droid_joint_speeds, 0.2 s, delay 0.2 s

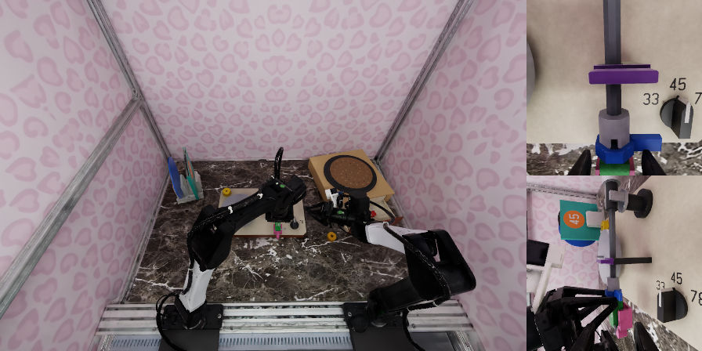R joints 8 88 34 23 -52 57, 330 -118 141, 39 87 -31, -1 -34 -94, 30. L joints -47 118 101 -63 -10 -44, 319 5 112, 22 -1 -98, -3 -100 0, 39. Camera -115 61 888, 65 0 -76, -1 -100 -1

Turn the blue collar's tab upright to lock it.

[0.00, 0.00, 0.00, 0.00, 0.00, 0.00, 0.69, 0.04, -0.17, 0.09, -0.24, -0.03, 0.03, 0.59]
